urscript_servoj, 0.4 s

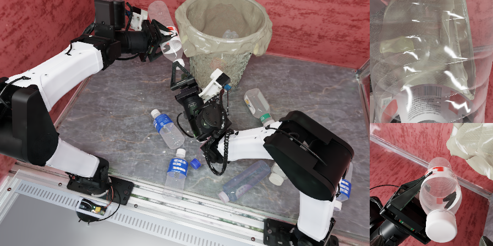R joints 62 115 56 78 26 60, 309 122 248, 79 54 29, 44 -15 -89, 83. L joints -2 80 63 -9 40 -55, 403 182 270, 66 -67 -34, 2 -44 90, 51. Camera -120 2 701, 51 13 -85, 25 -97 0
servoj([1.0891, 2.0095, 0.9849, 1.3556, 0.4607, 1.0555]) # right
rq_move(22) # right
servoj([-0.0302, 1.3918, 1.0937, -0.1487, 0.6966, -0.9674]) # left
rq_move(113) # left

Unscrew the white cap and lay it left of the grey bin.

servoj([1.0631, 2.0334, 1.0542, 1.2671, 0.4355, 1.0654]) # right
rq_move(20) # right
servoj([-0.0283, 1.3934, 1.0981, -0.1538, 0.7026, -0.9633]) # left
rq_move(167) # left
